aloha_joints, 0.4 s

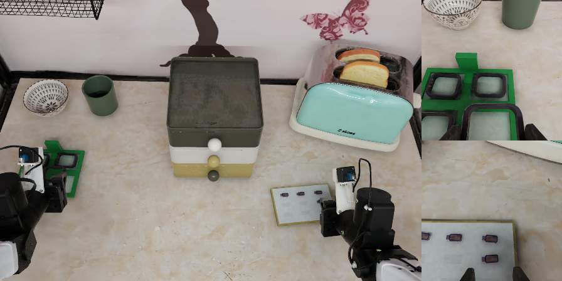R joints 1 83 27 16 -5 -4, 360 -280 60, 76 11 -64, 13 -99 0, 33. L joints 10 90 31 28 9 4, 401 346 83, 86 0 -51, 0 -100 0, 49. Camera 5 0 867, 54 -1 -84, 1 -100 2
[0.173, 1.572, 0.537, 0.489, 0.149, 0.071, 0.52, 0.024, 1.449, 0.475, 0.276, -0.086, -0.068, 0.35]

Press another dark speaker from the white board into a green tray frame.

[0.198, 1.679, 0.547, 0.547, 0.193, 0.096, 0.36, 0.007, 1.535, 0.447, 0.454, -0.131, -0.097, 0.35]
